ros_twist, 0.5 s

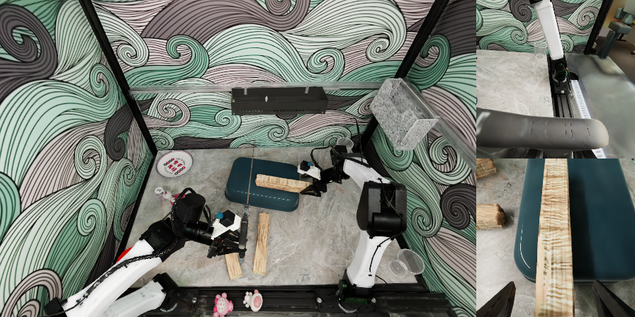R 406 -216 118, 15 70 -70, 98 -20 2, 81. L 97 44 264, -16 -93 -32, -98 12 16, 27. Camera -141 35 897, 67 3 -74, 1 -100 -3

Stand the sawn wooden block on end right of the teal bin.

right_twist: {linear: {x: 0.000, y: 0.001, z: -0.003}, angular: {x: 0.00, y: 0.00, z: 0.00}}
right_gripper: {position: 0.081}
left_twist: {linear: {x: 0.000, y: 0.000, z: 0.000}, angular: {x: 0.00, y: 0.00, z: 0.00}}
left_gripper: {position: 0.000}
